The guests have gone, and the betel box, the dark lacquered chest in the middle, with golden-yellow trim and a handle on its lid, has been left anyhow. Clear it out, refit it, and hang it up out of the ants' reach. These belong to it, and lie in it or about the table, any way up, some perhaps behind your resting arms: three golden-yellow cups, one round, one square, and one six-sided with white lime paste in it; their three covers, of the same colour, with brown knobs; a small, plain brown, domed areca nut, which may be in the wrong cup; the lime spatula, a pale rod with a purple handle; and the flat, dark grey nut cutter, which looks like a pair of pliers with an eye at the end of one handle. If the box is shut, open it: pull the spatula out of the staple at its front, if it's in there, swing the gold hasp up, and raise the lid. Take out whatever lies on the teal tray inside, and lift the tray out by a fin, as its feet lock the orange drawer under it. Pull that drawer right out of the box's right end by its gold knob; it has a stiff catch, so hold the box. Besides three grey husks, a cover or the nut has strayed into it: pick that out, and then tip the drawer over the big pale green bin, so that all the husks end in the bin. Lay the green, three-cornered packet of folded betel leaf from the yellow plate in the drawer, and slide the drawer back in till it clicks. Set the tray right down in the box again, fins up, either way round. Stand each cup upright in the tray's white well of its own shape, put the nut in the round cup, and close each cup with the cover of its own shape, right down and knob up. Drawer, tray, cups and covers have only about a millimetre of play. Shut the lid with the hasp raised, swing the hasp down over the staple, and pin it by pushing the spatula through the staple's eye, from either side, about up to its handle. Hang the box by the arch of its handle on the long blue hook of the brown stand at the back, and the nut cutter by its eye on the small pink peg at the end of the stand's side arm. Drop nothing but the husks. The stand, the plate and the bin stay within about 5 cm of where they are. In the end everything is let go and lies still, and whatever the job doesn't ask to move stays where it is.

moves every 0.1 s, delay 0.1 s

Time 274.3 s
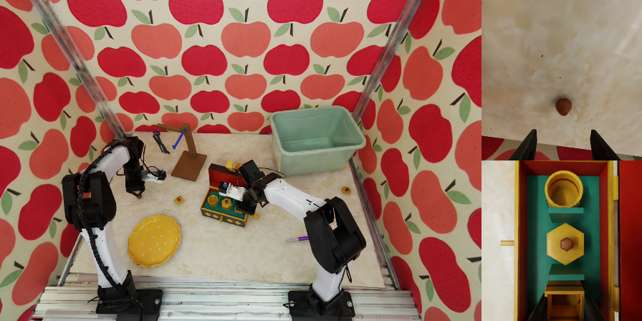C553 R496702351460590515529497596033 L392709371479598493530499405051

R499501501
R499502502
R499501502
R499500502
R499500502500500500490
R499501502
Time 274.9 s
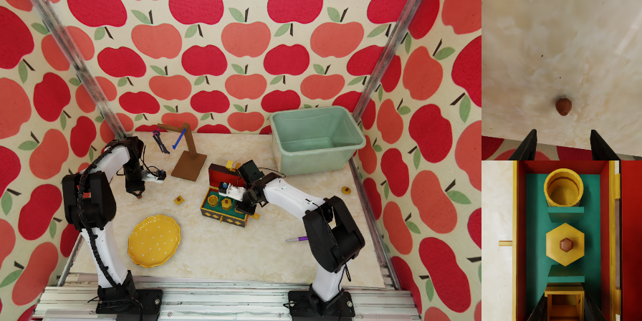C553 R496703351460591515529497596033 L392709371479598493530499405051

R499503501
R500505500498500499490
R500507500
R500509500498500499490
